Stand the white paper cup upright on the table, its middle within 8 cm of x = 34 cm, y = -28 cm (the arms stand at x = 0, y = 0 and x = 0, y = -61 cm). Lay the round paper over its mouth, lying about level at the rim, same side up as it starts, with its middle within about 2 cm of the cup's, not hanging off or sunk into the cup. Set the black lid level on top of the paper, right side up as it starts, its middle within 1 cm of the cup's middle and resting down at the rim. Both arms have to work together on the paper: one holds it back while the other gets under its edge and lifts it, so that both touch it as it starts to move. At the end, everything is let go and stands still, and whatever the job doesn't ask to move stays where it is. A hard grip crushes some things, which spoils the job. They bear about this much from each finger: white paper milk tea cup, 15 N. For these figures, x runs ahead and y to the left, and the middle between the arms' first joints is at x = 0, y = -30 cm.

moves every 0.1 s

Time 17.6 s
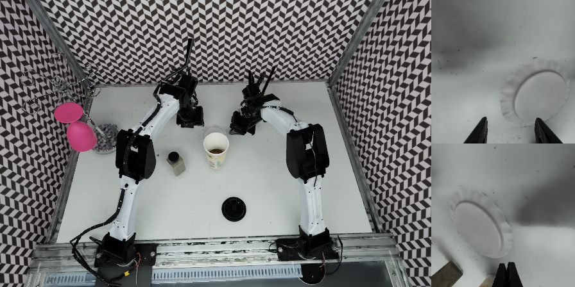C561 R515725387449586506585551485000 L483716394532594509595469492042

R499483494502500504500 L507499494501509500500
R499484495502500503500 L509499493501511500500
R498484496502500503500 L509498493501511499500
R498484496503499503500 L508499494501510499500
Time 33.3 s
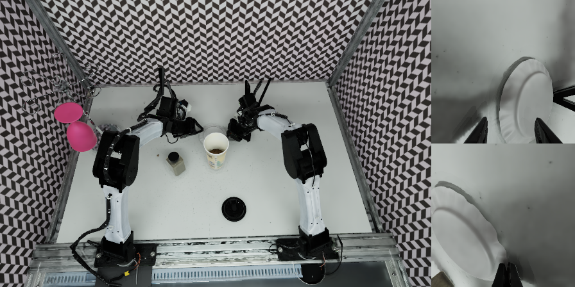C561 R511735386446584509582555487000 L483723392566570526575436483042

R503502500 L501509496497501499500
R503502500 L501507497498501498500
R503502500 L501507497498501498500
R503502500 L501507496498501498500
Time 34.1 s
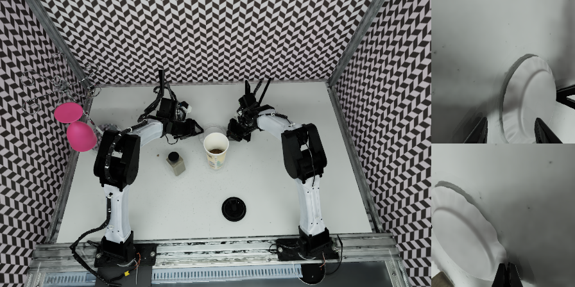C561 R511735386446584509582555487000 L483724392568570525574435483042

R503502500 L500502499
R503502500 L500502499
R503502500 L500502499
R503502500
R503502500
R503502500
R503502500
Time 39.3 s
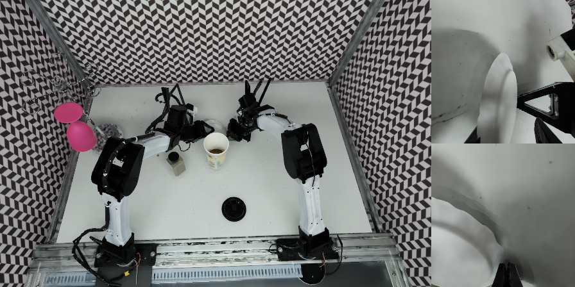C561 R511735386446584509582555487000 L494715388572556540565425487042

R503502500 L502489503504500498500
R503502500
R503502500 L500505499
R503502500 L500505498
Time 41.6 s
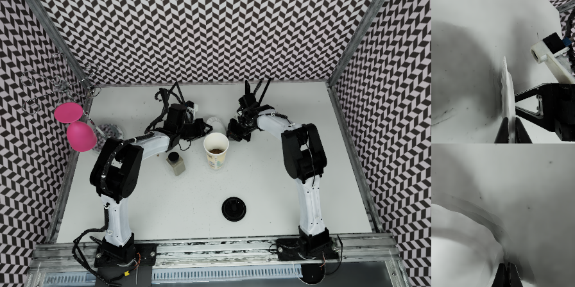C561 R511735386446584509582555487000 L495712389574553541563424484006

R503502500 L497498500498499502495
R503502500 L497498500
R503502500 L497498500
R503502500 L497498500
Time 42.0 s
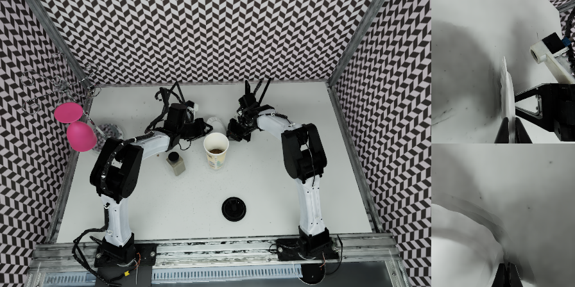C561 R511735386446584509582555487000 L495712389574553540563424484006

R503502500 L497498500
R503502500 L496499499
R503502500 L496501499
R503502500 L496501499
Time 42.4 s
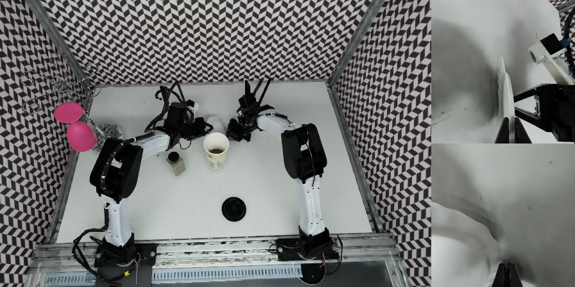C561 R511735386446584509582555487000 L496711389574554540563424485005

R503502500 L497501499
R503502500 L497501498
R503502500 L497502499
R503502500 L498503499
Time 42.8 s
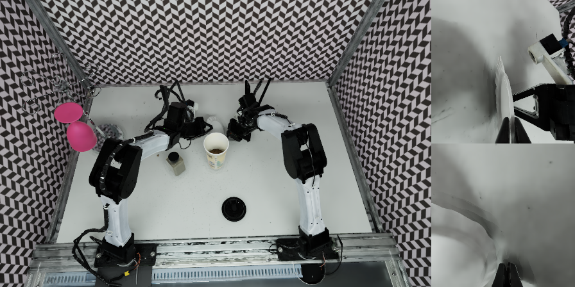C561 R511735386446584509582555487000 L495710389574554540563424485005

R503502500 L498503499
R503502500 L499504498
R503502500 L498504499
R503502500 L499504499
R503502500 L498504499
R503502500 L499504499
R503502500 L499504499
R503502500 L499504498
R503502500 L499504499
R503502500 L499504499
R503502500 L499504498
R503502500 L499504499
R513486498499501499540 L494484500
R523470496499501499540 L490464501499499499496
R530467491500500497540 L491450502499498496497
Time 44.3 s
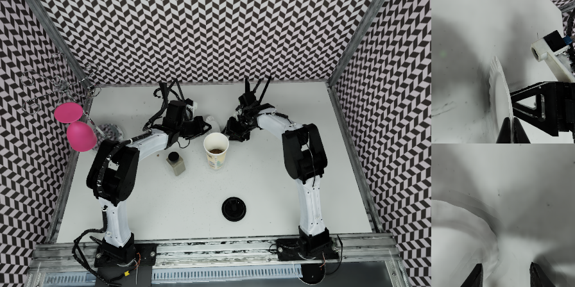C561 R510732386443582508581557488042 L493708388571558540566426488003

R535469485500498495540 L495441503499497491497
R535465485503497495540 L502430507502497485498
R528470488504497496530 L508430510506498484498
R524474485507494497513 L511421512508498482498
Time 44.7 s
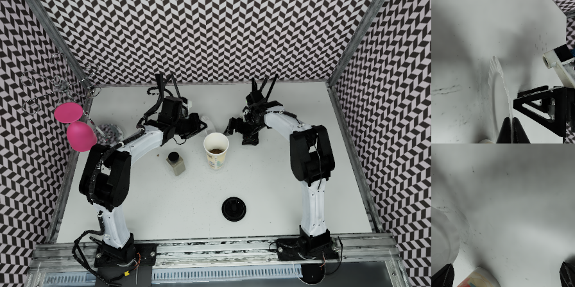C561 R518729381448585504584552488091 L490702387570560539566425499003

R521473483511490497505 L511416512508498480498
R518474487510492498500 L511425511508499482498
R518473488512491498500 L511420510509499480498
R514472496512493500500 L510430508509501482498
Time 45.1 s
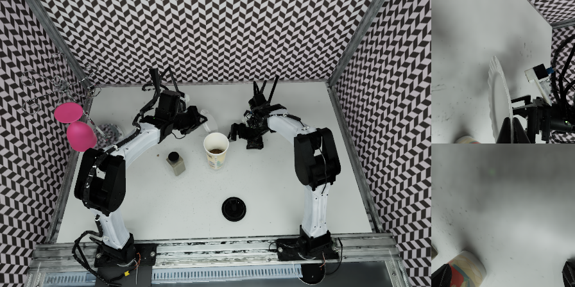C561 R522728375451587501587549496093 L490693388571556543560420503003

R518471489514490499500 L511424504508500480498
R520469486517487498500 L511415501508498478498
R518471490515489499500 L511420502510499480498
R513471500514493500500 L511429503511502482498
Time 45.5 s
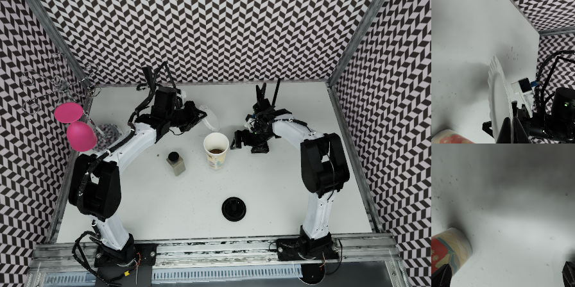C561 R526727369453588501588547508093 L490684387573551546553416509003

R511474503513494501500 L512436503511502484498
R515476490514490499500 L514443489510501481498
R519474479517486498500 L515442474510499477498
R517472482517487498500 L513443473511498477498
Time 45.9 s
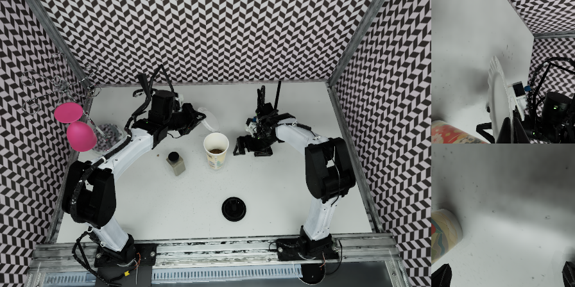C561 R529726363455589501588544519093 L489682382574548548547413514003

R514471486518487499500 L517446471512498476498
R511475488518487498500 L517451473513498476498
R510480482517486498500 L516460466511497476498
R508480489515489499500 L515457476511499479498
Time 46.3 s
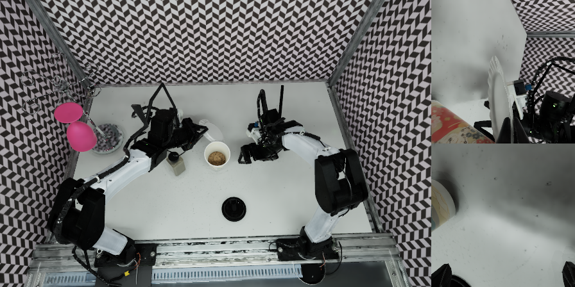C561 R533724356458591503586539533093 L491684369575541552537409518003

R504479488515489499500 L515453477512498478498
R501480485516487499500 L514452475513497476498
R500481477516486498500 L514458465511497475498
R501481484514489499500 L514456474511499477498
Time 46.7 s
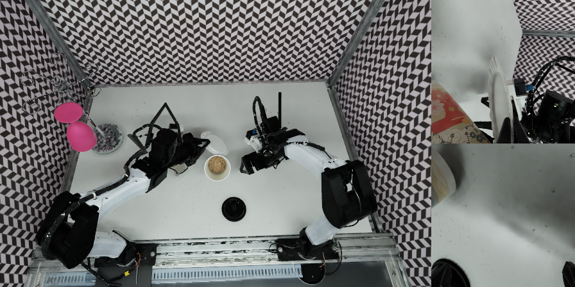C561 R533723350460591504583534544093 L492686360575536556530407520003

R497482482515488499500 L512450491512500480498
R494484477516486498500 L510446503513501482498
R493486473516486498500 L509449504513502484498
R490485473516486498500 L509452502512503486498
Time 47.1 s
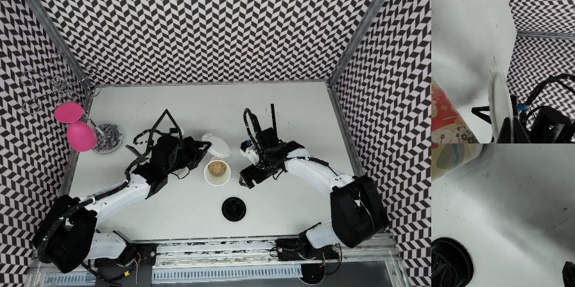C561 R531723340463593506577527558093 L493685357575531558524405520003

R489486475517487499500 L509454501512504487498
R488487473516488499500 L509455500512504487498
R488488471516488499500 L509457500511504488498
R487487473516489499500 L508463501510504489498
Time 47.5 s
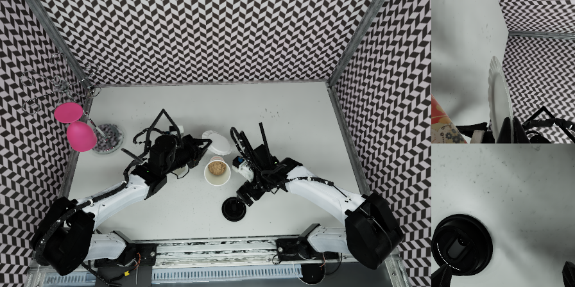C561 R527722326466593509564516575093 L494680357577525559519403516003

R488488476515491500500 L507471501508503492498
R492489487512496501500 L506478502507502494498
R494489492511498502500 L503484503505501496498
R494489494510499502500 L502491502503500498498
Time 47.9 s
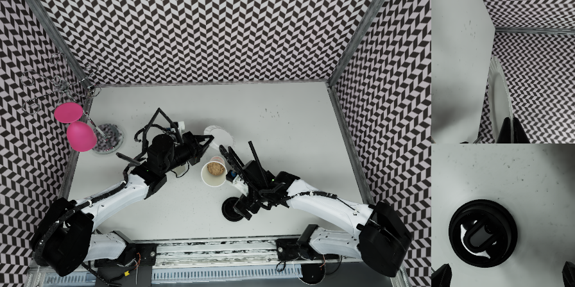C561 R524722318468594513556508582093 L495673357580516558513401509003

R493489492509498503500 L501497501
R494489494508498504500
R495489497508500504500 L499503501
R496489498507500505500 L499503501
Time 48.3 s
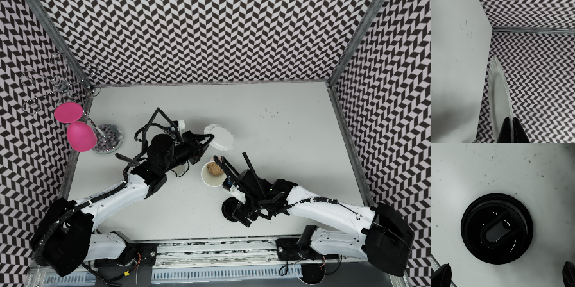C561 R522722314469594514551504586093 L495673357580515558513401508003

R495488498507500505500 L499503501
R495488499506500505500 L499503501
R494489499506500505500 L499503501
R495489500506501505500 L500503500
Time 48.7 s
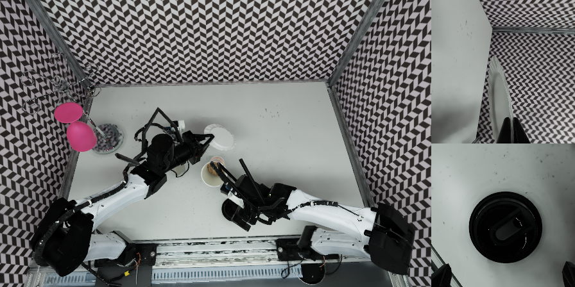C561 R521722312470594515549501587093 L495673357580515558513401508003

R497489502505502506500 L500503500
R498489504505502506500 L500503500
R498488506504503506500 L499502500
R497488506504502506500 L500502500
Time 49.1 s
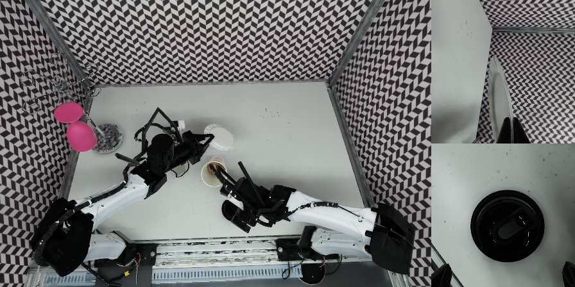C561 R521722311470594517548500587093 L495673357580515558513401509003

R497488505504502507500 L500502500
R497488505504502507500
R497490505503502506500
R498494504502502503500
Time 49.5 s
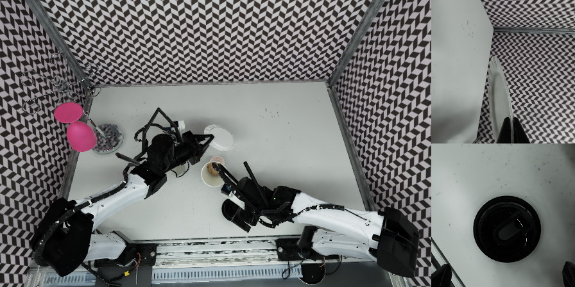C561 R520719311466592519549500587093 L495673357580516558513401509003

R499499503
hold
hold
hold
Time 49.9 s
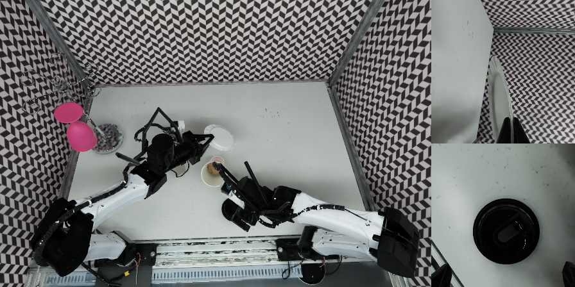C561 R520719312465592520550500587093 L495673357579516559513401509003

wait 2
R500500500 L500490500502500498498
R500499500499500500500 L500479500504500495498
R500497501497500501500 L500469500506500493498
R501495502496500501500 L500462500507500491498
R500495501496499501500 L499467499506500492498
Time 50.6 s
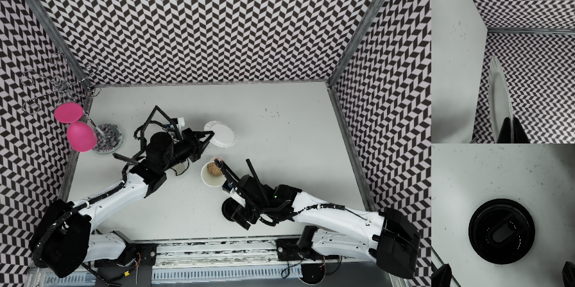C561 R521719313466592520552501585093 L496668358580512559510401506003

R498491500494497501500 L499475498505500494498
R497487501492496501500 L499485498503501495498
R496483503490496502500 L500489498502501496498
R497483502489496503500 L500489498502501497498
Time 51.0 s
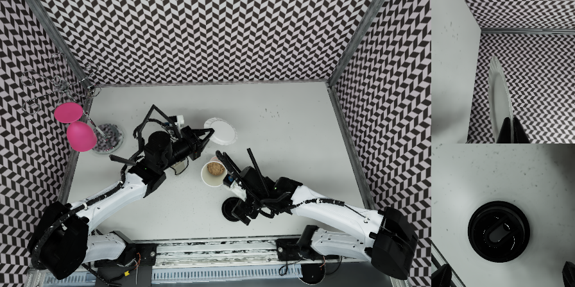C561 R521716316465593515554507584093 L495665358580509559508400504003

R498484500488495503500 L499490498502500497498
R499486498488495502500 L499491498502500497498
R498488496489494502500 L499492499
R498489495490494502500 L500496499
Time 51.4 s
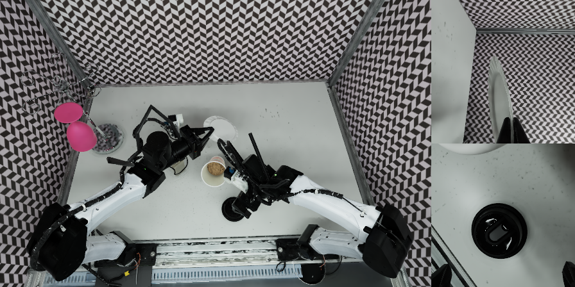C561 R521714318464593506554515583093 L495662357580505560505400502003

R499489495490494502500
R499490496492495502500
R498490496493495502500 L500503499
R498490496493495502500 L500503499
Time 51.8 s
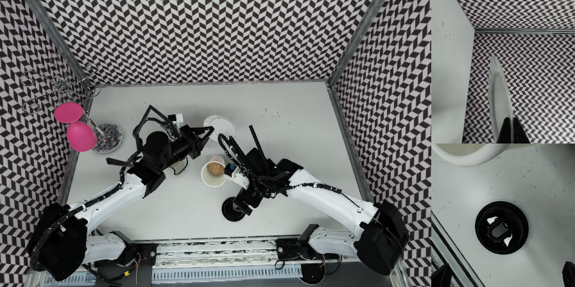C561 R521712318464593501553520582093 L495662357580505560505400502003

R498491496494495502500 L500503499
R497493496496496502500 L500503499
R498494494497496502500 L500503500
R497495494497496502500 L500503500
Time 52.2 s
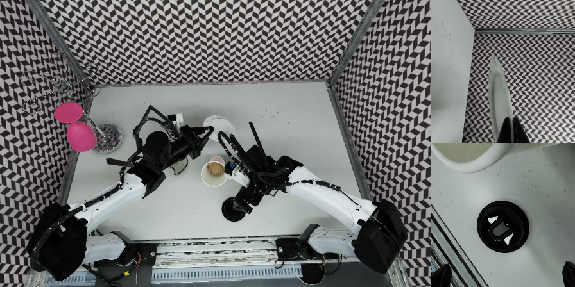C561 R521712318463593498553523582093 L495662357580505560505400502003

R497495495497496502500 L500503500
R497495495498497501500 L500503500
R498495496498497501500 L500503500
R498496498 L500503500
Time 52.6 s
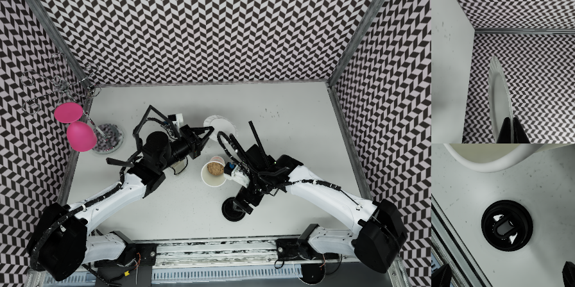C561 R521710317462592495550525583093 L495662357580505560505400502003

R499499498 L500503500
L499503500
L500503500
L500502500
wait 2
R498498502507502501500 L485502505500496501498
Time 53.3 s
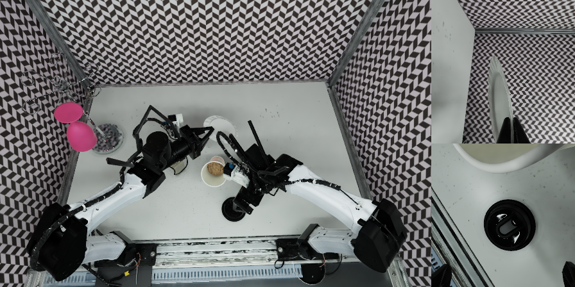C561 R520710317462592494549525583093 L495662357580505560505400502003

R495496503513504502500 L471502509500492501498
R496496504514504502500 L470501509500492500498
R496495505517506502500 L466498511500491500498
R495496509519508502500 L464499512500490500498
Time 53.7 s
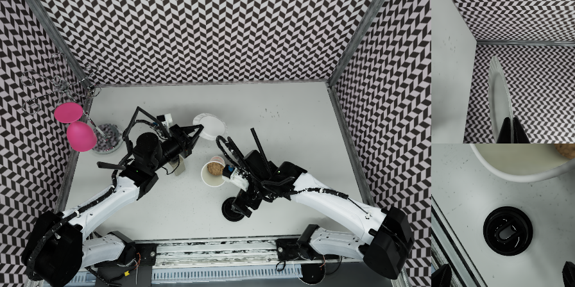C561 R519708317460591506549516586093 L485662360574504567504400502003

R496498509517507502500 L469502510499491501498
R495495511518509503500 L467503510499491501498
R494494514520510503500 L465503511499491501498
R495494511518508503500 L469504510498492501498
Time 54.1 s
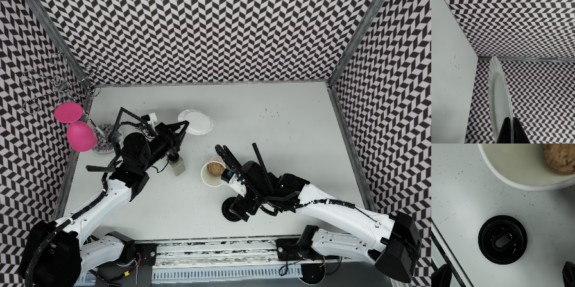C561 R517707317458589519550505586093 L475662363568504574504400502003

R495493513519509504500 L468504509498491501498
R494491515521510505500 L466503509499491501498
R494492513519509505500 L471504508498493501498
R494491514519510505500 L470504509499493501498
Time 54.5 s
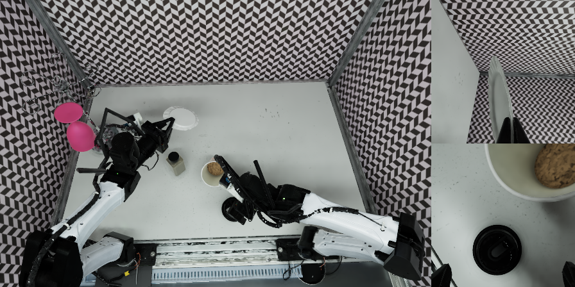C561 R515705318457583535552491585093 L463662366558504581504400502003

R495490515519510506500 L474504507499494500498
R495490513519510506500 L472504507499493500498
R497490513515509506500 L480501504499496500498
R495487514518510507500 L491498502
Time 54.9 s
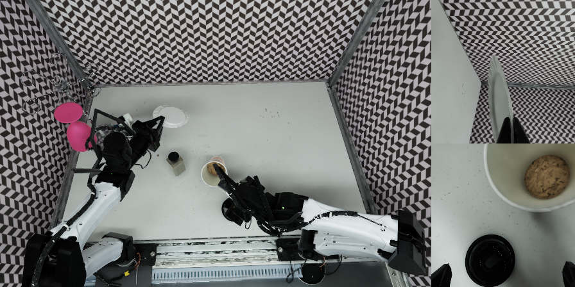C561 R513704319457577547555481581093 L455663368552505585504400503003

R494485514522510508500 L498499500
R492485512525510508500
R493482514527511509500
R495482515521511509500
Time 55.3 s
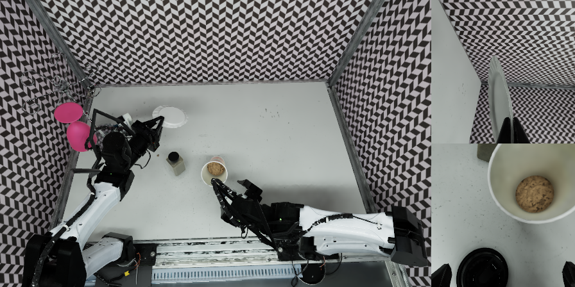C561 R511702319456567560556468576093 L455663368552505585504400504003

R496482515520511510500
R496483514520511509500 L499498500
R497486511519509508500 L499498500
R496486510520509508500 L499497500
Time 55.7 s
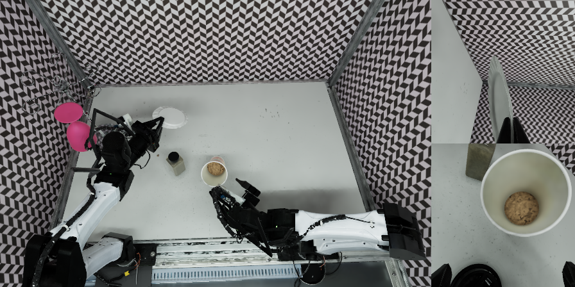C561 R509699321456552573562459567093 L455664368553506585504400505003

R496483511522509508500 L499496500
R496483509521509508500 L500496500
R499484509515508508500 L500497500
R502484507510507508500 L500497501
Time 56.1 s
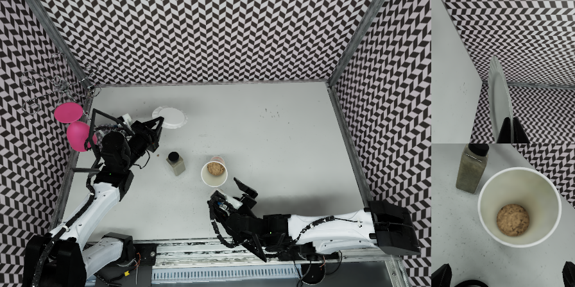C561 R507697322457540581565451558093 L454664368553506585504400505003

R504486506507506507500 L500497501
R504490504505505505500 L500497501
R504493503504504504500 L500498501
R504494503504504504500
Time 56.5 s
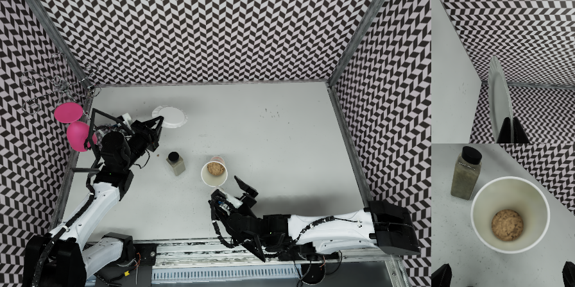C561 R507695323458536583568451555093 L454663368553506585504400504003

R504496502503503504500
R503497501502502503500
R501497501
R500497500
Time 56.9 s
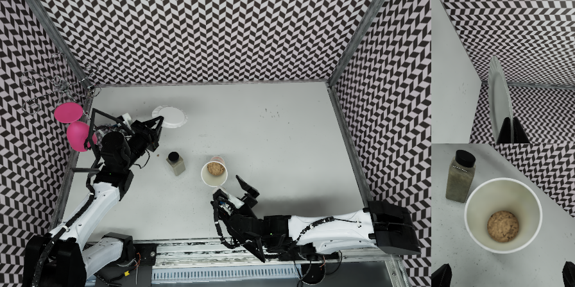C561 R508694324459533585570452552093 L454663368553506585504400504003

hold
hold
hold
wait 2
R494507511
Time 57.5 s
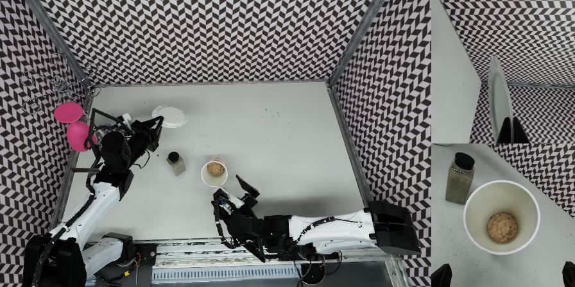C561 R508693324459532585571452552093 L454663368553506585504400504003

R488513523
R488513521
R485512521
R482507519499496502500
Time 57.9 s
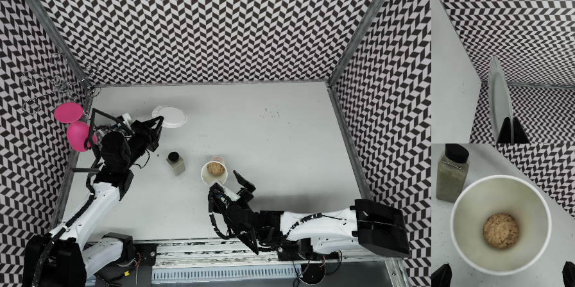C561 R506698330461534586570451551093 L454663368553506585504400504003

R484505517499497502500
R485504517500497502500
R484500515500497503500
R483499516500497503500
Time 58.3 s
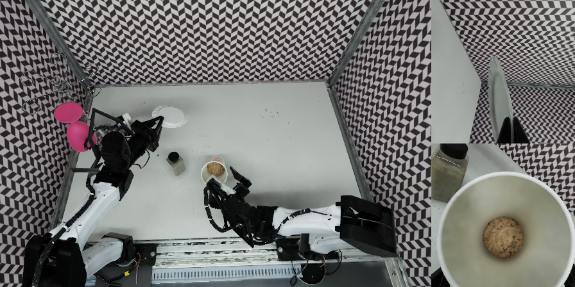C561 R504701334461534585569450552093 L454663368553506585504400504003

R486497513500498503500
R485494511500498504500
R486494510500498504500
R487496512500498504500
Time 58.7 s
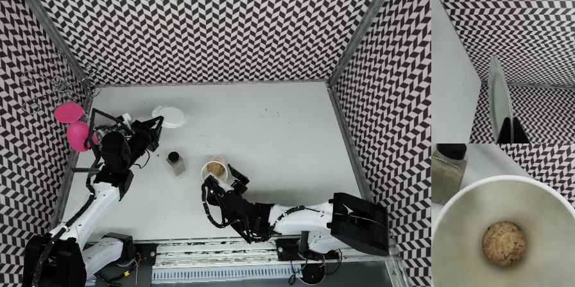C561 R502702337460535585569450552093 L454663368553506585504400504003

R487497512500498503500
R487497512500498503500
R487496511500498503500
R488495509500499504500
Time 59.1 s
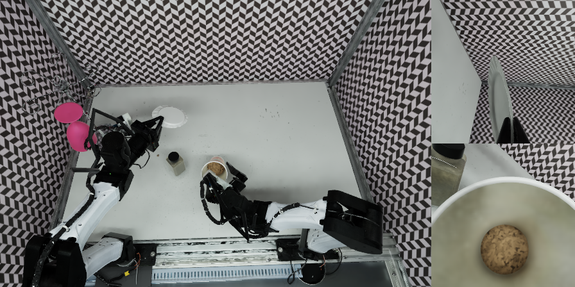C561 R501703340460535585569450553093 L454663368553506585504400504003

R490494507500499503500
R491494506500499503500
R491494505500499503500
R492495505
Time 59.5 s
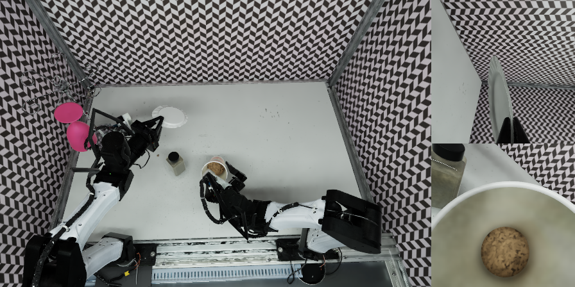C561 R500703340460535585569451553093 L454663368553506585504400504003

R492495505
R494496504
R496498502
R498500501
